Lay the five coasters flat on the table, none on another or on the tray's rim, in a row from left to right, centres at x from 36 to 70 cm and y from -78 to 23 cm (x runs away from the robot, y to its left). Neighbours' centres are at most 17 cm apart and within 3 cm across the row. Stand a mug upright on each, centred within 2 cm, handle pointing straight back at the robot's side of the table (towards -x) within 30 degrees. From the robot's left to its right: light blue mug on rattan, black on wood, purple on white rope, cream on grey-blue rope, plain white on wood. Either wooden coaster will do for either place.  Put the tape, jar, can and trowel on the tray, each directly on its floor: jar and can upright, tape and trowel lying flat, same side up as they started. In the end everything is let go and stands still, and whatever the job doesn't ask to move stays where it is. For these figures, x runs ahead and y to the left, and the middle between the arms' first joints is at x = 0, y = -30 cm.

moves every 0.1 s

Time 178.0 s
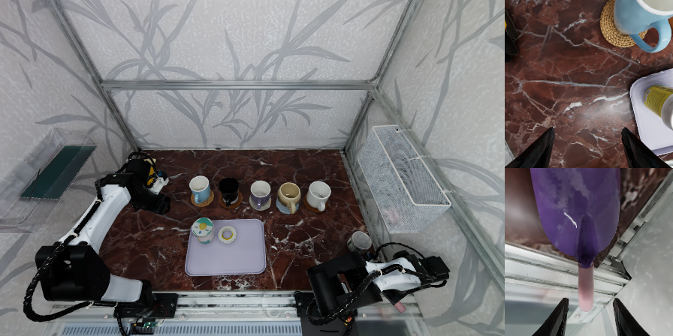C550 R619713286530595500584474548049 L411687354509596525597497474071

R512522506501499495500
R509519505501499496500
R505514503501499498500
R500511502500499500500
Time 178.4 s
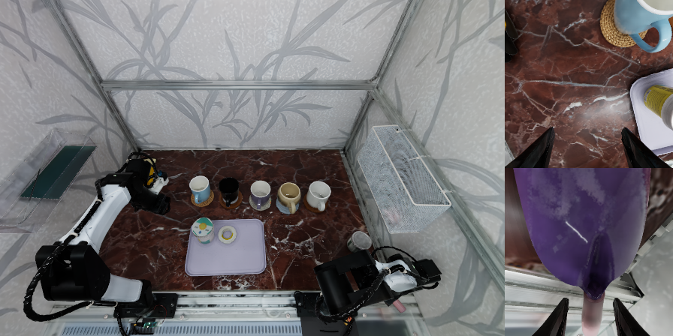C550 R619721286528596500584475549049 L411687354509597525597497474071

R500506502
R502502502
R504499503501500498495
R504499503501500498495
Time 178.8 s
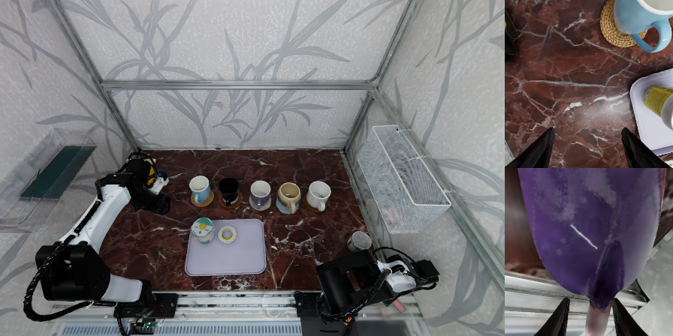C550 R618722286528596500584476549045 L411687354509597525597497474071

R504499503501500498490
R504499503501499499490
R503499502500500499490
R502499502500500499490
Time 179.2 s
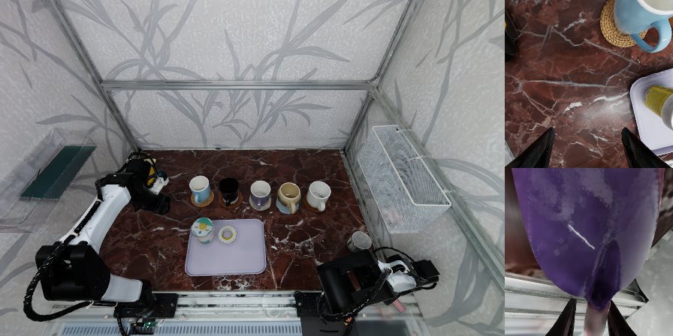C550 R618722287528596500584475549031 L411687354509597525597497474071

R502499501500500499490
R502499501500500499490
R501499500500500500490
R500499500500500500490
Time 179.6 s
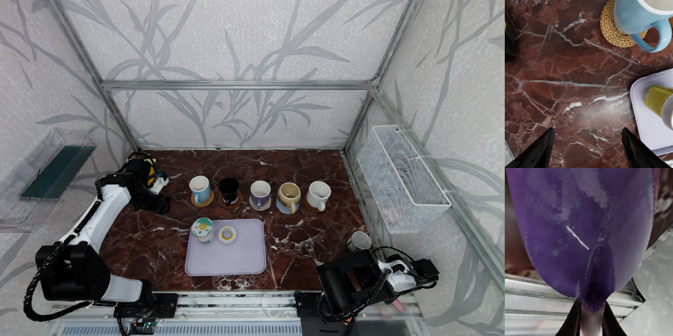C550 R619722287529596501583475549021 L411687354509597524597497474071

R500499500500500500490
R500499500500500500495
R500499500500500500495
R493495498499500503495
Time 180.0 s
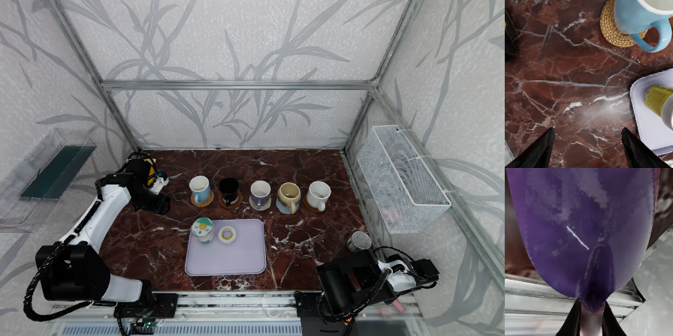C550 R619722287529596500583475549021 L411687354509597524597497474071

R485491496499500507505
R485479496499500507500
R489468497499500505500
R495458499
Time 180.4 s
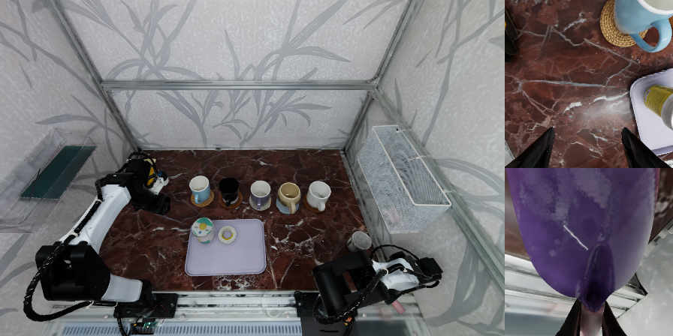C550 R616716286525597499584479550021 L411687354509597524597497474071

R497453500500500501500
R503458501501500499500
R508464503502500496500
R505479502501500497500
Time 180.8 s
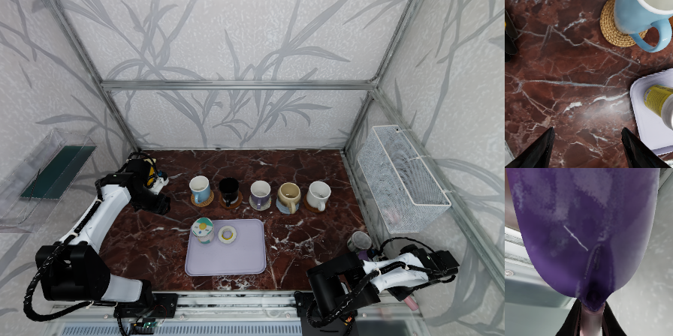C550 R619704287528596500584476549021 L411687354509597524597497474071

R502489501
R499494501
R500494501
R501494501
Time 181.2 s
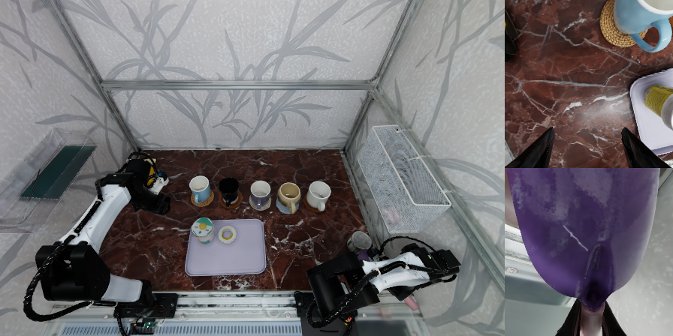C550 R619703287527596499584477549021 L411687354509597524597497474071

R502494501
R503494501
R502496501
R501498501
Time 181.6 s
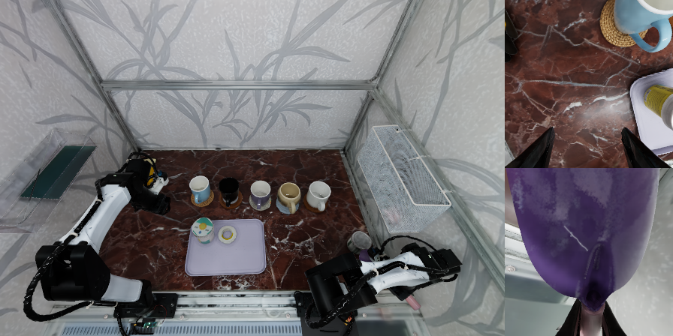C550 R619702287529596500583475549021 L411687354509597524597497474071

hold
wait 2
R485498502502498503500
R470495503504496506500
R470495504504496506500
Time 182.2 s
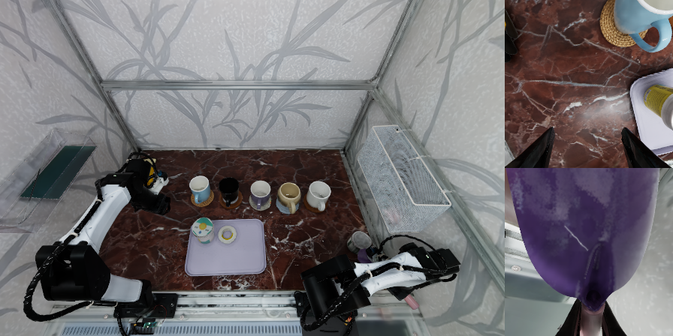C550 R616699287529596501583474549021 L411687354509597524597497474071

R464493501501495505500
R460492498498493503500
R462491496497493502500
R459490498496492501500
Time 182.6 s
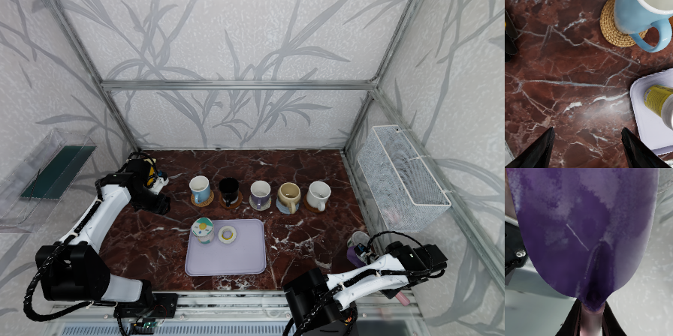C550 R606694288531595505578471555021 L411687354509597524597497474071

R457491501495490501500
R467494501495492501500
R474495502495494500500
R480496505495496499500
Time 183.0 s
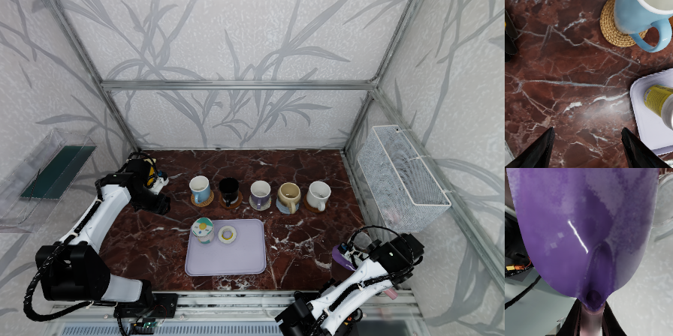C550 R596691292532594507569472566021 L411687354509597524597497474071

R481497511496494498500
R482496512497496497500
R484498512497497498500
R484500515497498498500
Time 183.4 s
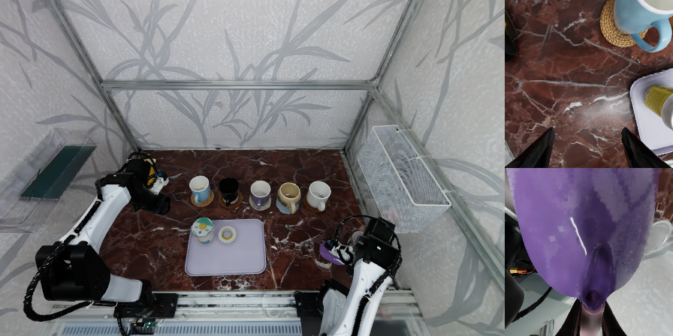C550 R589690298532594510558472577021 L411687354509597524597497474071

R484503522498497499500
R483504529500497499500
R489503526502499499500
R485504527503499500500
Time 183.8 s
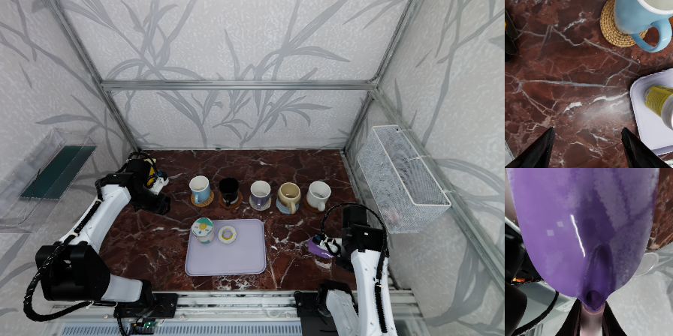C550 R582691306530595511550475583021 L411687354509597524597497474071

R480505529503496500500
R477506529502494501500
R473506529502494500500
R471506528503495500500
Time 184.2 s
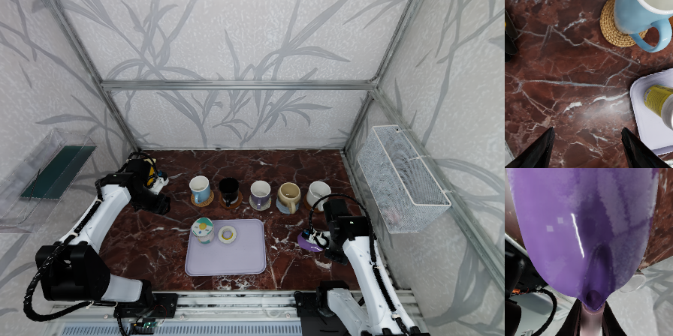C550 R574693314527595513541476588021 L411687354509597524597497474071

R467505528503493500500
R466505525504495499500
R464505523504495499500
R461504521505495499500
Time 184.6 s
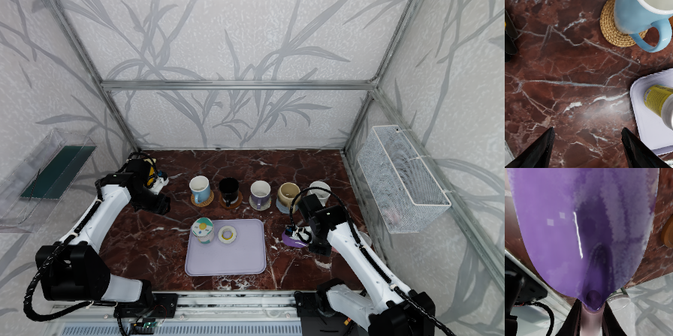C550 R563695320526595515531477592021 L411687354509597524597497474071

R474502516504498499500
R473502512504499498500
R469501509504498498500
R460502508503496498500
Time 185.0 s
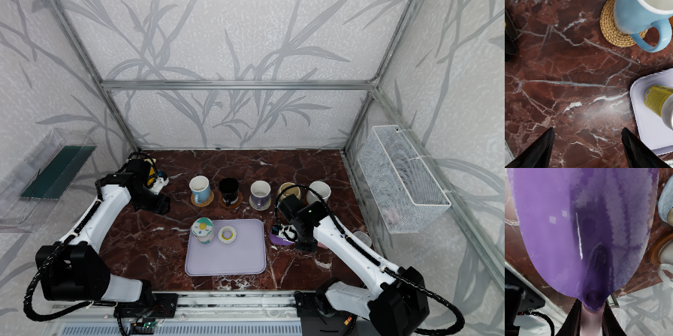C550 R551696324525595519523475594021 L411687354509597524597497474071

R472502507502498498500
R473502503502500498500
R470501498501499498500
R462501494500497497500
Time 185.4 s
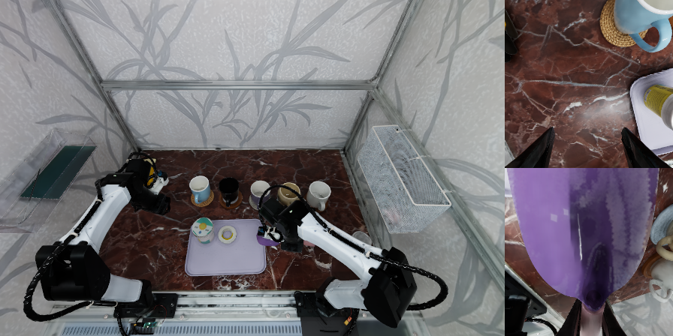C550 R539696325524595521518474595021 L411687354509597524597497474071

R460502493500498498500
R462504493501499498500
R462504493501500499500
R471504495
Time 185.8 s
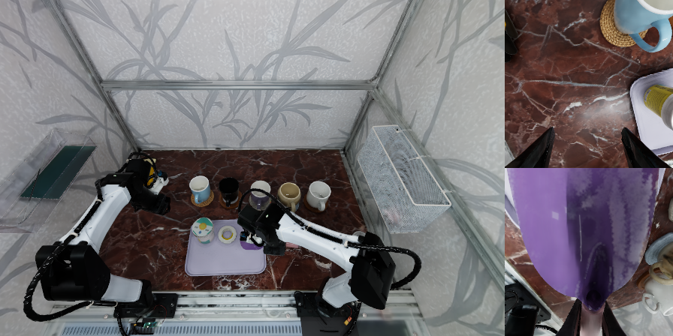C550 R524696323523595523513474596021 L411687354509597524597497474071

R470506495501500500500
R468509494500499500500
R462511492500497500500
R468510495
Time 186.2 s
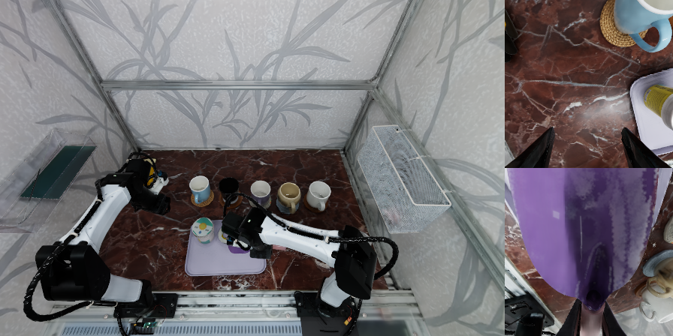C550 R514697321522595524509473596021 L411687354509597524597497474071

R467513495500498502500
R466515496500498502500
R459519495500496503500
R465518496500497502500
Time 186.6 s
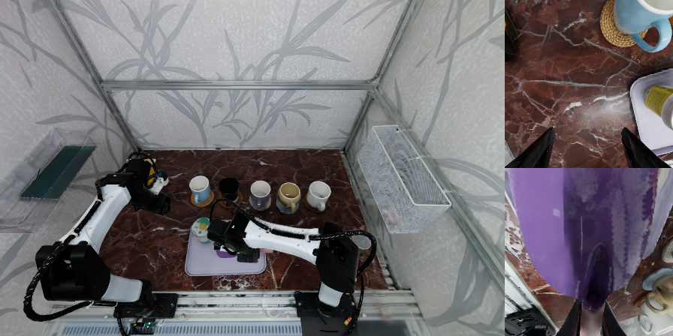C550 R503701319519595525506474596021 L411687354509597524597497474071

R466521498500496503500
R467523499500496503500
R466525500500495503500
R468524500500495503500
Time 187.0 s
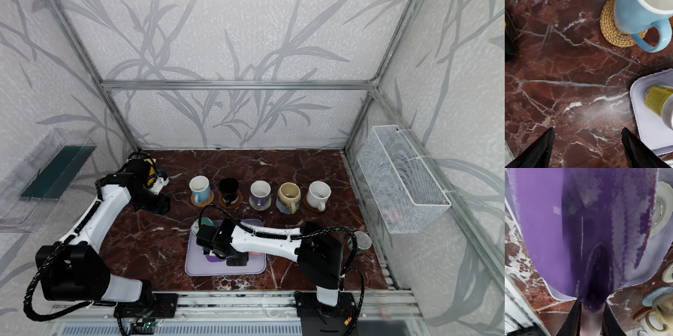C550 R493707318516596525503474597021 L411687354509597524597497474071

R477517501500496503500
R485517502500496501500
R491518502500496500500
R493521501500496498500
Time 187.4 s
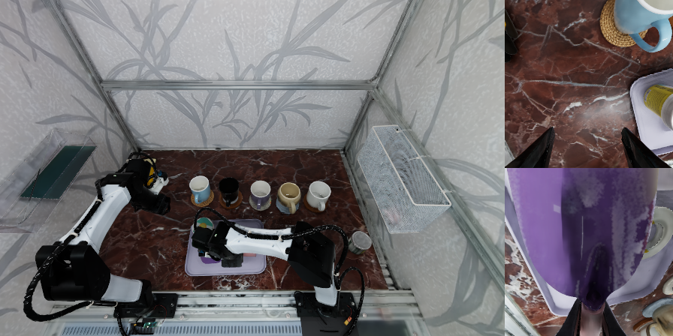C550 R489711319513596526501474597021 L411687354509597524597497474071

R495521500500497498500
R498520500500497497500
R499519500500497497500
R501520500500497497500
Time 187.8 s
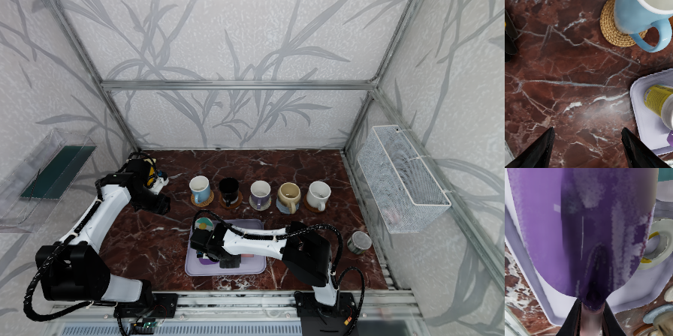C550 R486713319512596526500474597021 L411687354509597524597497474071

R502521500500497496500
R503520499500497496500
R504517499500497496500
R505515499500498496500
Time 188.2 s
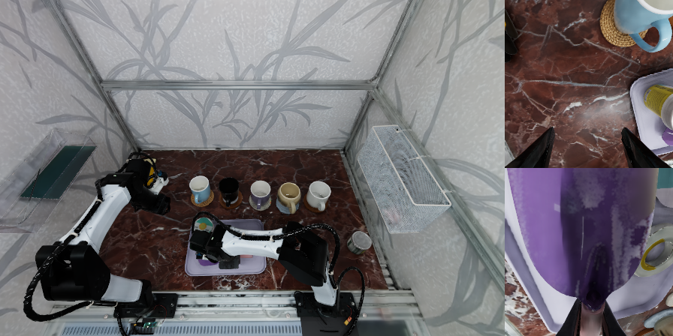C550 R486716319512596526499474597021 L411687354509597524597497474071

R506513500500498496500
R506513500500498496500
R507513500500498496500
R507513499500498496500
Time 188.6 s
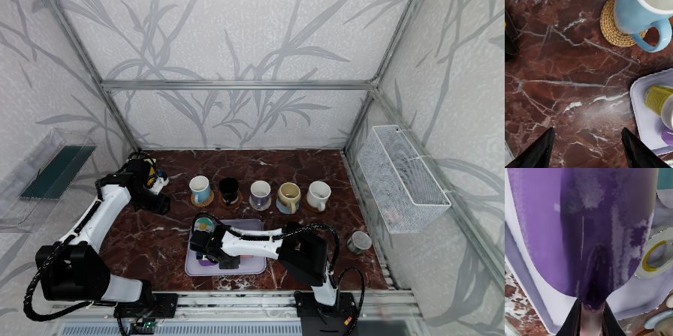C550 R486717319512596526499474597021 L411687354509597524597497474071

R506511500500498496500
R503506501
R501501501
hold
